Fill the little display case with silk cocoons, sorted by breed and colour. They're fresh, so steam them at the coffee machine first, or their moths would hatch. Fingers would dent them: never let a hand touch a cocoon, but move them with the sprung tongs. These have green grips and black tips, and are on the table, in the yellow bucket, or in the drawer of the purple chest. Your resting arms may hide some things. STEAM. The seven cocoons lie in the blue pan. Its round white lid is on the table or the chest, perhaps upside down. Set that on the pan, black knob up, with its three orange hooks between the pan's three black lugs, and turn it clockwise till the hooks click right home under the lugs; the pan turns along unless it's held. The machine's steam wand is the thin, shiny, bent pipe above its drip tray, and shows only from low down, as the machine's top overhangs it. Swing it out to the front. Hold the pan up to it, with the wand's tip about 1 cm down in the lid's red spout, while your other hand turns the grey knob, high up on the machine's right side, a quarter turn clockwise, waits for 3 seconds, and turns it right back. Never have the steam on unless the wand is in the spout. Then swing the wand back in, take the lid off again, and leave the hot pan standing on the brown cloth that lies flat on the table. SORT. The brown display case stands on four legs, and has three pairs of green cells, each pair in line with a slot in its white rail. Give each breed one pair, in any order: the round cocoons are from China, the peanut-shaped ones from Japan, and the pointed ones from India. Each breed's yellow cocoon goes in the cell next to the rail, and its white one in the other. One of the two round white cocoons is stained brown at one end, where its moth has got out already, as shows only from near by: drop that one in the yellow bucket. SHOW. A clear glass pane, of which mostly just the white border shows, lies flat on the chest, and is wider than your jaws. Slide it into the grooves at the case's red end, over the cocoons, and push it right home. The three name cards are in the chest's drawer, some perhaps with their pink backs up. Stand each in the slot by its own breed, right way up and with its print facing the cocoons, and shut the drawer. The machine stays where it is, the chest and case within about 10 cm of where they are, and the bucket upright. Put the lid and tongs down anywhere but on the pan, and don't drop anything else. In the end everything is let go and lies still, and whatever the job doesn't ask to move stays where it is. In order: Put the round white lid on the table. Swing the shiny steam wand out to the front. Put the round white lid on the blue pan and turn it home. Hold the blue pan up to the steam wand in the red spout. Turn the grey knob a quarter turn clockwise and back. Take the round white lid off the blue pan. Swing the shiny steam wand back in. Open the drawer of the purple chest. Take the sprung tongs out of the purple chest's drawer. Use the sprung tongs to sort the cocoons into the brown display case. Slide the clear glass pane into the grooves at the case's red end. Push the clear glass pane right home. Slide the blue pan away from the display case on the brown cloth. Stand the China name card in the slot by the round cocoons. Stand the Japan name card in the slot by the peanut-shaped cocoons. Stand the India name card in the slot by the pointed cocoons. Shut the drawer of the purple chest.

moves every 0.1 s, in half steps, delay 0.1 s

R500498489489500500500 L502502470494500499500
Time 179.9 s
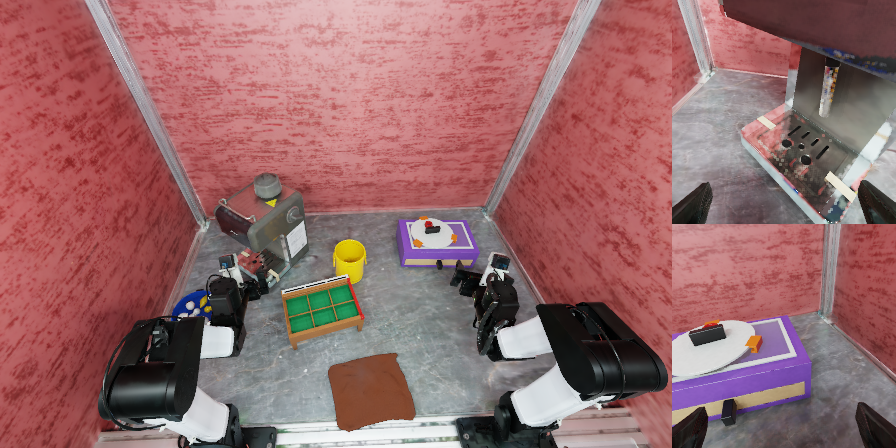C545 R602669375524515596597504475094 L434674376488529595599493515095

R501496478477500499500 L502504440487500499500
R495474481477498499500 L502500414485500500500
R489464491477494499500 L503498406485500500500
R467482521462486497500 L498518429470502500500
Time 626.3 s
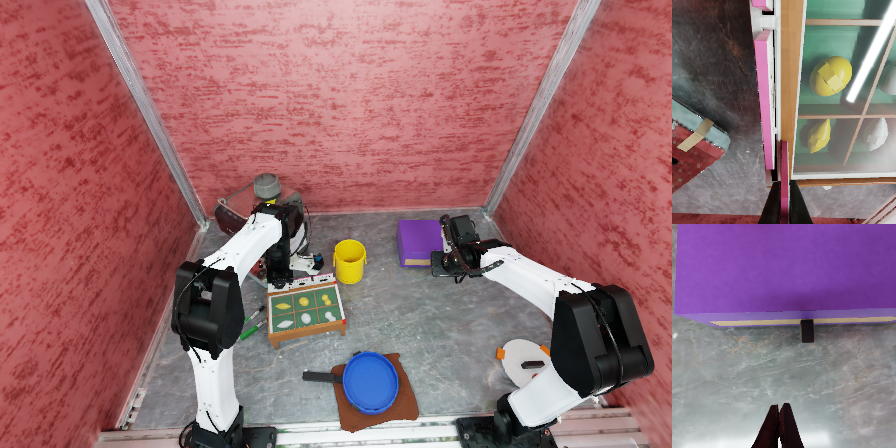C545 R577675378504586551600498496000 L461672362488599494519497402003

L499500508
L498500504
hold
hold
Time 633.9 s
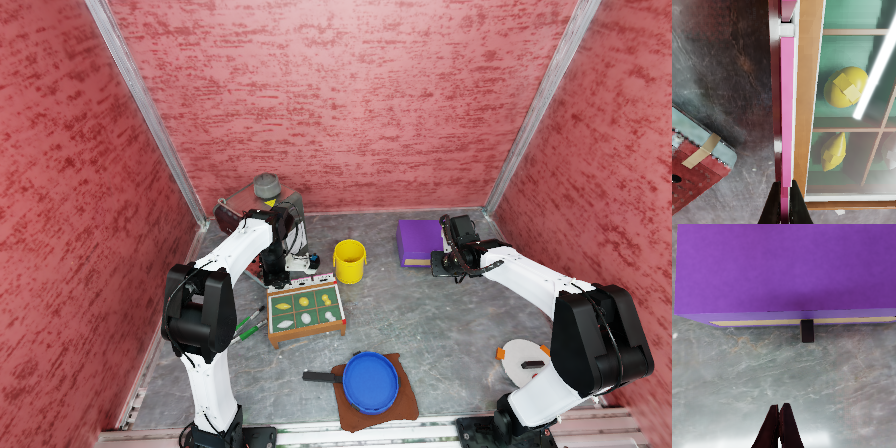C545 R577675378504586551600498496000 L461676363499600499518499402006

L500500496499498497512
L501492503
L498468495499498497500
L496448485494498499500
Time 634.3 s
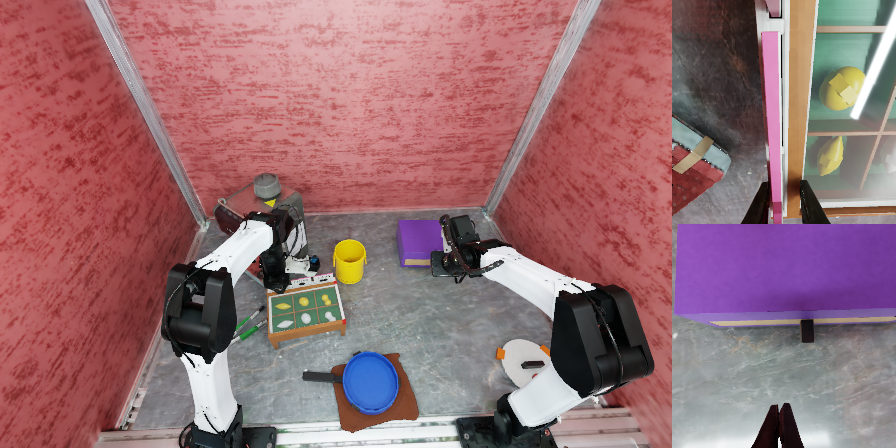C545 R577675378504586551600498496000 L461677362499600497518497402018

L496424485494498499500
L498406490
L499414497501498498500
L499426502501500498500
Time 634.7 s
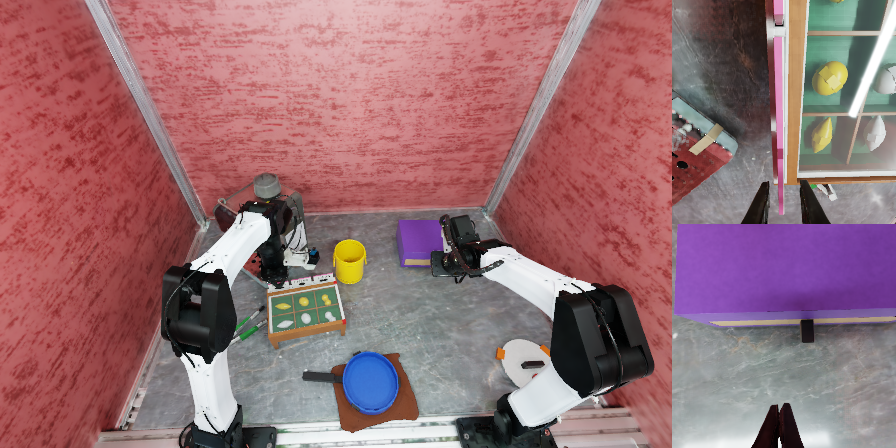C545 R577675378504586551600498496000 L461668363500600498518498402018

L499454497
L498472495
L496486489
L498488490
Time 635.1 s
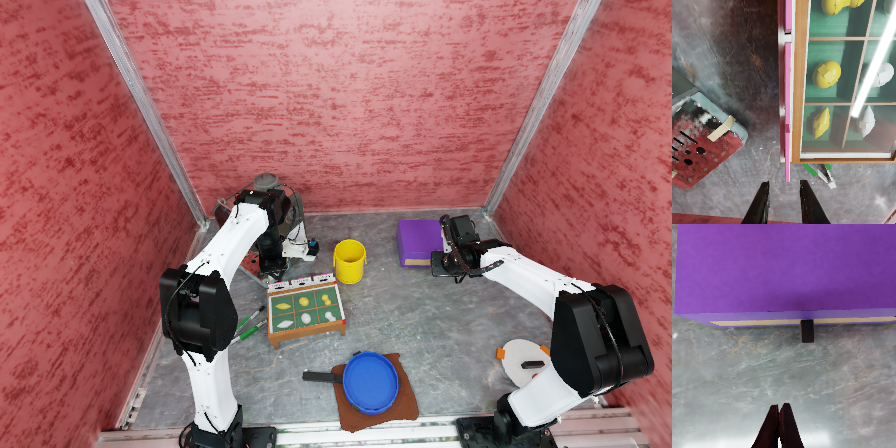C545 R577675378504586551600498496000 L462662364500600499518499402018

L498486495
L497486497
L498486499
L500490500
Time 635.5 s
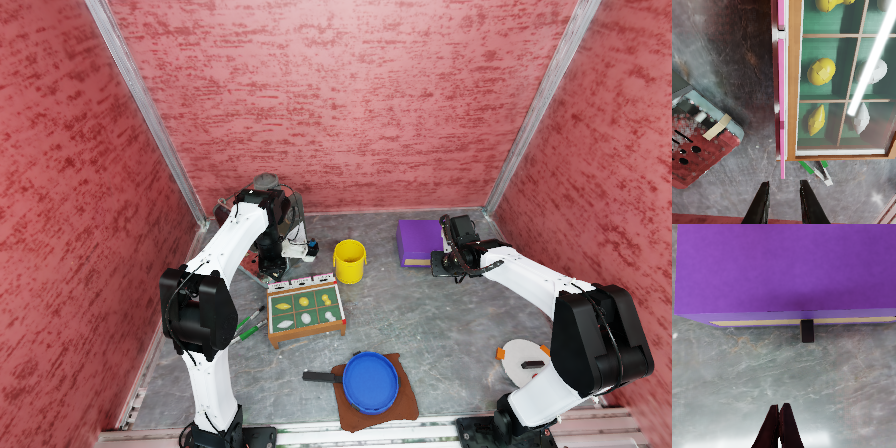C545 R577675378504586551600498496000 L461661363500600498518498402018

L501496498
hold
hold
hold
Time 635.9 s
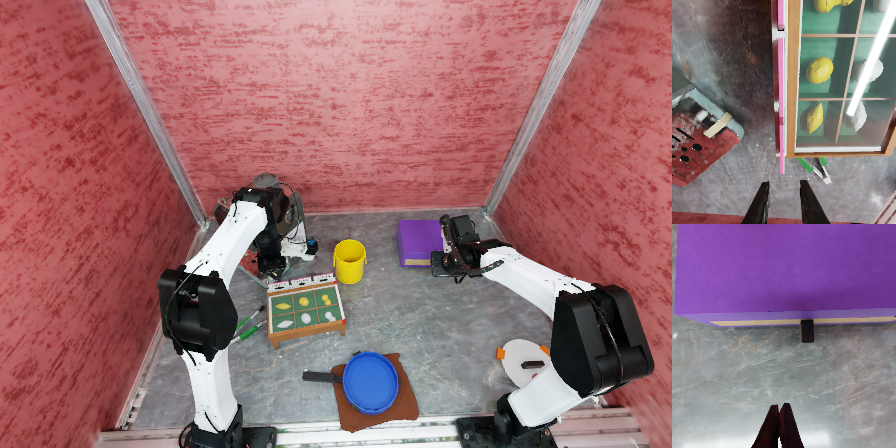C545 R577675378504586551600498496000 L461660363500600498518498402018

hold
hold
hold
hold
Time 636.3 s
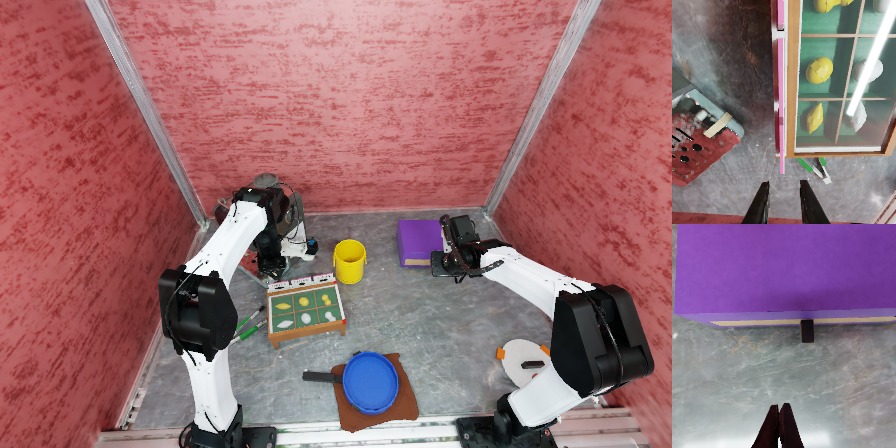C545 R577675378504586551600498496000 L461660363500600498518498402018

hold
hold
hold
hold
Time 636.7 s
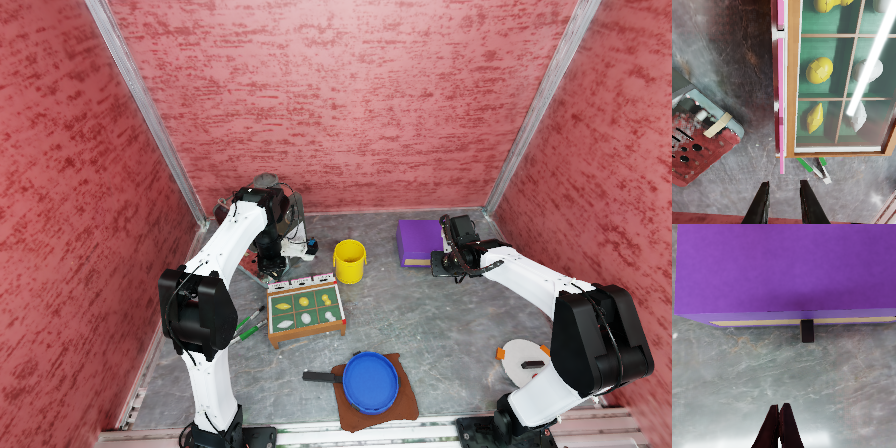C545 R577675378504586551600498496000 L461660363500600498518498402018

hold
hold
hold
hold
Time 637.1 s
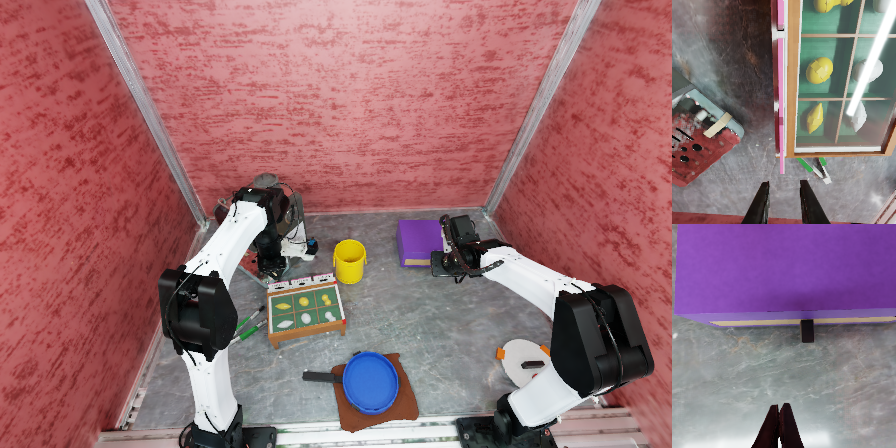C545 R577675378504586551600498496000 L461660363500600498518498402018

done
